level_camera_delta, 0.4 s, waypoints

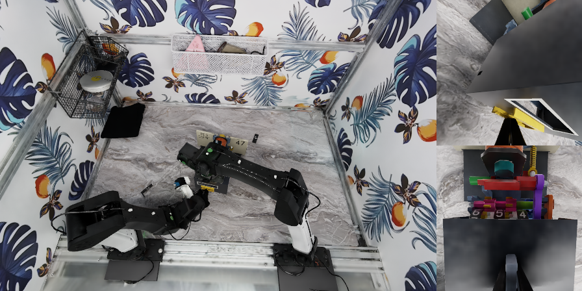R -6 781 400, 8 93 36, 97 1 -23, 10. L -34 869 362, 41 50 76, 66 -74 13, 0. Camera 936, 2 83 56, 100 -2 0

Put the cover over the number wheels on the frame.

R501500503499500500490 L502497505501500499500
